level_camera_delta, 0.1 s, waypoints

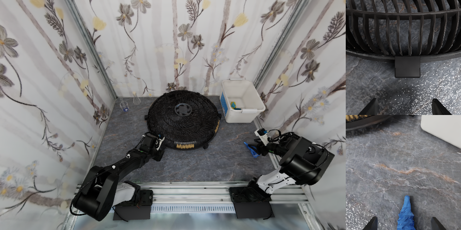R 486 802 409, -47 64 61, 80 2 60, 57. L -103 829 376, 29 83 48, 86 0 -51, 61. Camera 870, -1 78 62, 100 2 0

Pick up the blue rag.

R508507495500503499501 L500500500501499500499
